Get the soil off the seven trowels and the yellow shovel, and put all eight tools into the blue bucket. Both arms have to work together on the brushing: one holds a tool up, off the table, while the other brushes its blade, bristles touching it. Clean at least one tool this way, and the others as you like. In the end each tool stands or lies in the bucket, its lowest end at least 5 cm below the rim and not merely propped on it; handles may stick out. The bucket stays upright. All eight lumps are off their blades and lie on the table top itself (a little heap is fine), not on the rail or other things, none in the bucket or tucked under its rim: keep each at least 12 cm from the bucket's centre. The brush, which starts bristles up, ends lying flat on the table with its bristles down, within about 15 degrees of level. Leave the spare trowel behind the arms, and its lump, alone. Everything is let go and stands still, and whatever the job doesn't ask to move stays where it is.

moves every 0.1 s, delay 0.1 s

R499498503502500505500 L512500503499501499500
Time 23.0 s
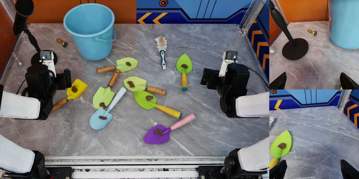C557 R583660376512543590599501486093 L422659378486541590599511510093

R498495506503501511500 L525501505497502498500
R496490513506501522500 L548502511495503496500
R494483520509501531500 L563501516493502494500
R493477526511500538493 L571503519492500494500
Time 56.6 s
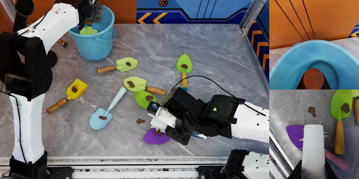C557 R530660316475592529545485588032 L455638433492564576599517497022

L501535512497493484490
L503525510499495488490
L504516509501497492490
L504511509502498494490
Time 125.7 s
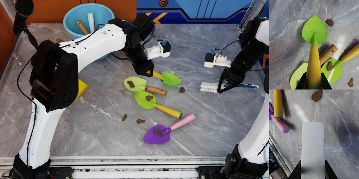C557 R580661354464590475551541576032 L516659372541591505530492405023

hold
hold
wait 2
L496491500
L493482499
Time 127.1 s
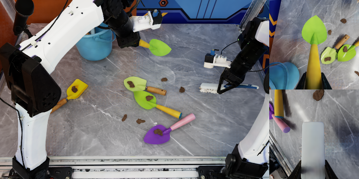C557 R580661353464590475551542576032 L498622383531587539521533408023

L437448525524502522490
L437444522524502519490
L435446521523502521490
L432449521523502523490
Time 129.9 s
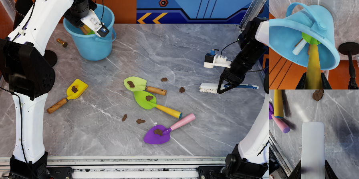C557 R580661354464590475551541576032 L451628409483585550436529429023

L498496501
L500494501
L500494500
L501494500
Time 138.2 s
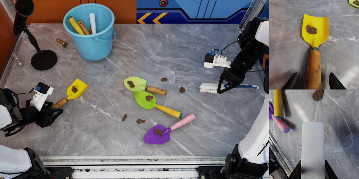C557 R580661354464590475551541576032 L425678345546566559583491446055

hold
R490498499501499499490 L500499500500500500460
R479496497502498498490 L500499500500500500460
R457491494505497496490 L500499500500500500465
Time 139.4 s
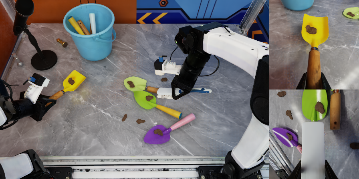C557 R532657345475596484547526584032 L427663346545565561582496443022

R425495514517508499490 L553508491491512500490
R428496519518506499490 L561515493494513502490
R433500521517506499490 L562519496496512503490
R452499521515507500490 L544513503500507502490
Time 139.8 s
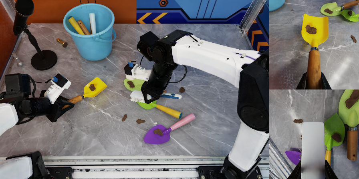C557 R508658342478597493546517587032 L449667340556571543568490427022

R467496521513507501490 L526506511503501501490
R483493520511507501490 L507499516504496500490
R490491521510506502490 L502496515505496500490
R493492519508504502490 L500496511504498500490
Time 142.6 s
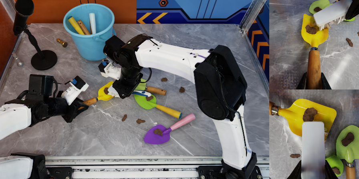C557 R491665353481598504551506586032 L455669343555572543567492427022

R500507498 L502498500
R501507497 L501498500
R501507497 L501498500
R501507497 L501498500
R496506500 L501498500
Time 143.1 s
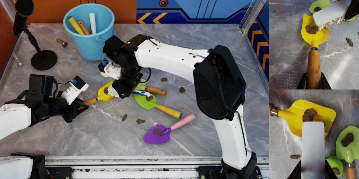C557 R491665353482598505552506586032 L455669343555572543568492427022

R492506503 L501498501
R487505507 L501498501
R485504508 L502498501
R484499508 L502498501
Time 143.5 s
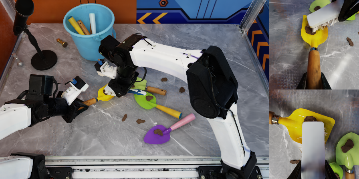C557 R486666355482598504551505586032 L455670343554573543568493427022

R482495509 L503497500
R483494509 L503498500
R483495509 L503498499
R487493508 L503499498
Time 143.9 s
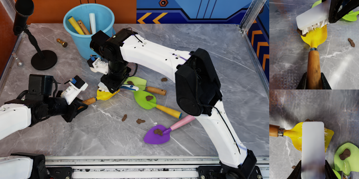C557 R479664359483598504551505586032 L454669343553572544569493428022

R491491506 L503499498
R506484497 L502499498
R519477489 L500502499
R533479481 L496505500499498503490
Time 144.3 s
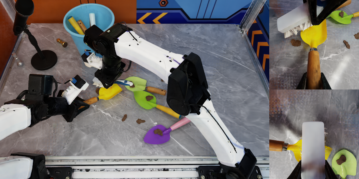C557 R477663361483599504551505586032 L457668343558569543566492425022

R537474479 L495505500499497503490
R543473475 L493504502500497503490
R546477476502499503490 L493504503500496503490
R544481481503499504490 L494504501499497502490
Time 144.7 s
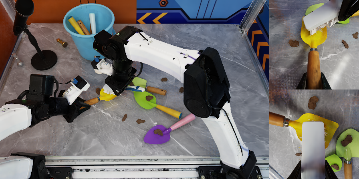C557 R491660350488599500552506585032 L457668343557570543565492425022

R539481485504499505490 L496504500499498502490
R522483493505499506490 L497503499
R509486498504498505490 L499503498
R501489502503498505490 L499502498
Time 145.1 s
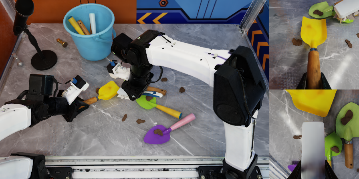C557 R500657346486599502553506585032 L456668343555571544567494426022

R501492502502498503490 L500502498
R503492500502498503490 L500502498
R503492499501498502490 L501502497
R503492499 L501502497
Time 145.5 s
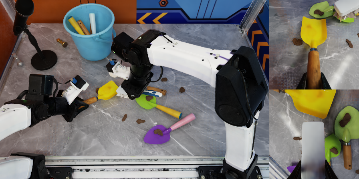C557 R500657347485599503551505586032 L456668343555571544567494426022

R502492500 L501502498
R501494499 L500502498
R501498498 L501502498
R500501497 L501502498
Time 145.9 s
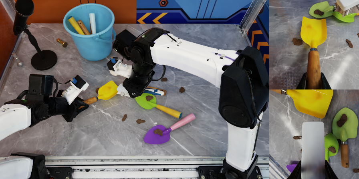C557 R501654347483598504551505586032 L456668343555571544567494426022

R500502497 L500501498
R501501498 L500501498
R501502498 L501501498
L501501499
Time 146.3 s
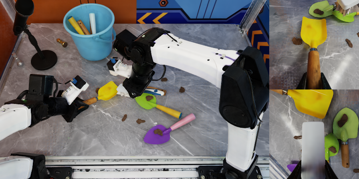C557 R501654347483599504551506586032 L456669343555571544567493426022

hold
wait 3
R505501494502502501490 L498491498500499499490
R509502489503503503490 L495481496500498499490
R519502477506505506490 L491462501503499503490
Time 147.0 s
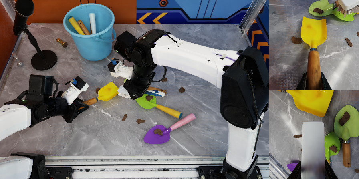C557 R504657344485599502551506586032 L455668342555572543567493427022

R523499473510508511490 L489444509506500507490
R527498467513510514490 L488430525509504513490
R526498465516510517490 L486428532511507519490
R526499465517511519490 L485433535510509524490
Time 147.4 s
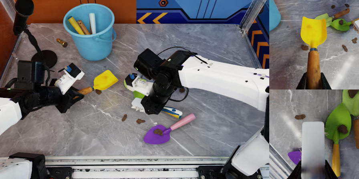C557 R517659328477597509556505583032 L453647349551571550566505425022

R528500466516511520490 L485439535509510527490
R520498476513510517490 L486442536509510528490
R512497486511509514490 L488441537510511528490
R500496499508507509490 L489440539512510527490
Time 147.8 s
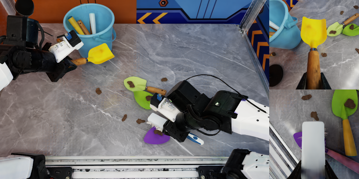C557 R528660314462590522560506580032 L450626364539575554555529421022

R496497506505505505490 L489439541513509527490
R494497510504504503490 L489442543514509528490
R494497510504504502490 L489445545514508530490
R494497509503503502490 L486455546515509535490
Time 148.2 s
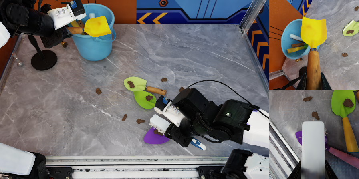C557 R529660313459588524562507579032 L449606380527573563537552423022

R495498509503503501490 L483463546515509538490
R496498507503502501490 L481478542512510542490
R497498505 L481487541510510544490
R498497503 L486506537504512545490
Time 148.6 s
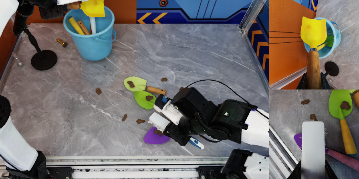C557 R528660315459587527564506577032 L446598395509570570506570429022

R499498501 L490521534499513545490
L496539528492515543490
L501551524487516541490
L504554519485516537490
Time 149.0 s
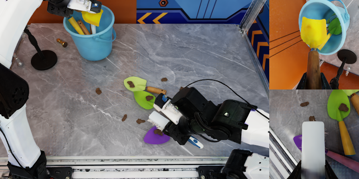C557 R528659316459587528564505577032 L447612405492576565467559426022

L505552516484516534490
L502539512487513527490
L499526509490511522490
L496513505494507517490
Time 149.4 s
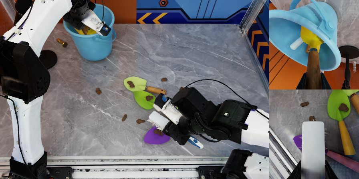C557 R528659316459587528564505577032 L451630410481583553443534426022

L495504503497505513490
L495498501499503509490
L495496501500501507490
L495496501500500505490
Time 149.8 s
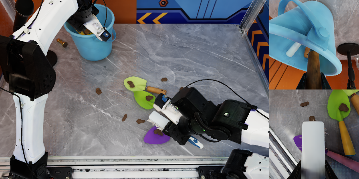C557 R528659316459587528564505577032 L450632410477583552437528428022

L496496501500500505490
L496497501500500505490
L496497500500499504490
L496498500500499504490
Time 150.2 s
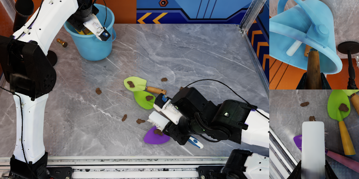C557 R528659316459587528564505577032 L450631410476582552436527428022

L498499499
L499499500
hold
hold
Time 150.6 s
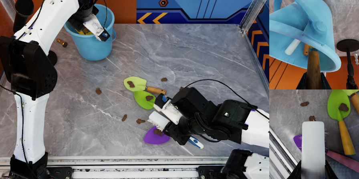C557 R528659316459587528564505577032 L449631410473581552436525427022

hold
hold
L500500500500500499517
L500500500500500499517
L500500500500500499515
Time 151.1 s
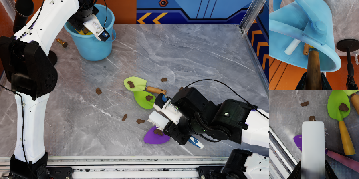C557 R528659316459587528564505577032 L449631410473581552436525427037

hold
hold
hold
hold
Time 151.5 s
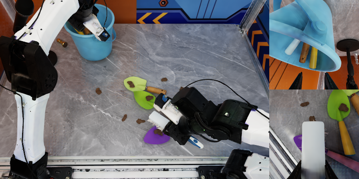C557 R528659316459587528564505577032 L449631410473581552436525427038

hold
L502493498502500499500
L503486496504500499500
L505470491508500499500
L507456486511500499500
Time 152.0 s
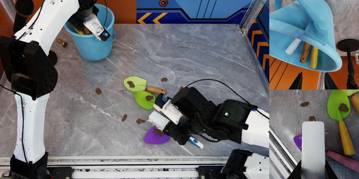C557 R528659316459587528564505577032 L450631410474581552436526428038

L516455479511499496500
L522461475511498494500
L534489469504498490500
L544513465499497487500
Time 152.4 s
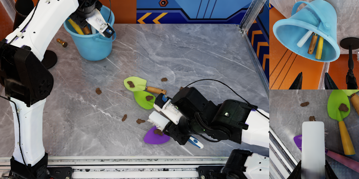C557 R528659316459587528564505577032 L458620403479577560435535432038

L551528464495497485500
L555534463493496483500
L557532463492495482500
L556529463492494482500
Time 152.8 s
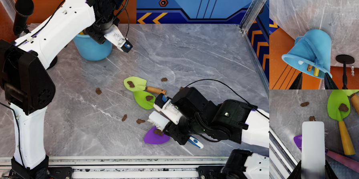C557 R528659316459587528564505577032 L476633392488585552438535429038

L556530463490493483506
L556537462488493484506
L556544462485492487506
L556552461483492489500
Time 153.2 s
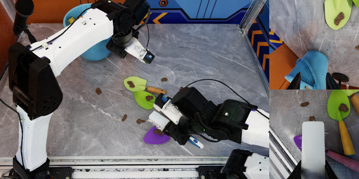C557 R528659316459587528564505577032 L495640381500589545446538425045

L555554461482491491500
L555548461482490492500
L556540462483488493500
L555537461483488494500
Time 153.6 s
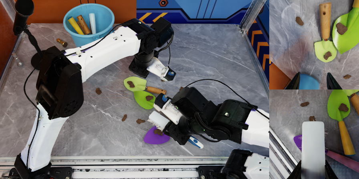C557 R528659316459587528564505577032 L514657370505595531452529417046

L541532466485489496500
L526528470486490499500
L509517480490492501500
L500507490493493501500
